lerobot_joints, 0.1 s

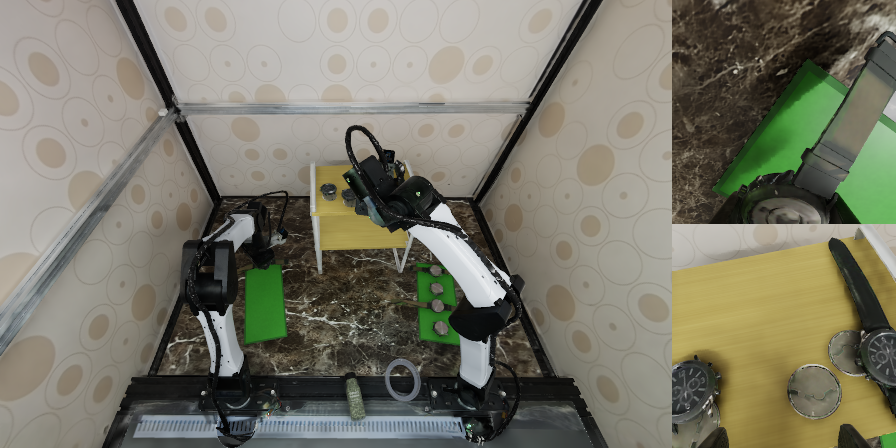R joints 49 112 140 -78 41 41, 380 -54 381, 79 -8 -60, -13 -99 -4, 58. L joints -1 114 85 -57 -2 45, 387 305 55, 4 3 -100, -71 -70 -5, 44. Camera -119 53 876, 64 0 -77, 0 -100 1
{"right_j1.pos": 48.8, "right_j2.pos": 112.3, "right_j3.pos": 140.1, "right_j4.pos": -78.3, "right_j5.pos": 40.7, "right_j6.pos": 41.3, "right_grip.pos": 62, "left_j1.pos": -0.8, "left_j2.pos": 114.1, "left_j3.pos": 84.7, "left_j4.pos": -57.4, "left_j5.pos": -1.6, "left_j6.pos": 45.1, "left_grip.pos": 47}

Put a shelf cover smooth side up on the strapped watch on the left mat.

{"right_j1.pos": 48.3, "right_j2.pos": 111.7, "right_j3.pos": 138.6, "right_j4.pos": -79.9, "right_j5.pos": 43.0, "right_j6.pos": 41.6, "right_grip.pos": 61, "left_j1.pos": -0.7, "left_j2.pos": 114.2, "left_j3.pos": 83.3, "left_j4.pos": -58.0, "left_j5.pos": -1.9, "left_j6.pos": 44.7, "left_grip.pos": 43}
